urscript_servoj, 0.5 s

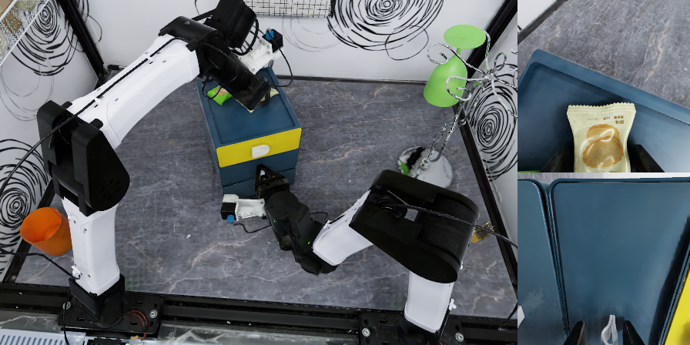R joints 59 110 33 64 37 -83, 302 14 113, 91 38 -18, 16 8 98, 29. L joints -30 115 115 -58 8 13, 430 35 235, 40 -39 -83, -71 -71 -1, 53. Camera -117 -7 763, 54 4 -84, 7 -100 0
servoj([1.0334, 1.9113, 0.5738, 1.1096, 0.6413, -1.4460]) # right
rq_move(175) # right
servoj([-0.5288, 2.0038, 2.0069, -1.0054, 0.1374, 0.2328]) # left
rq_move(109) # left

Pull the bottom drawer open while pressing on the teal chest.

servoj([1.1099, 1.7959, 0.4623, 1.0700, 0.7445, -1.3852]) # right
servoj([-0.5202, 1.9494, 2.0828, -1.0573, 0.1949, 0.2278]) # left
rq_move(106) # left
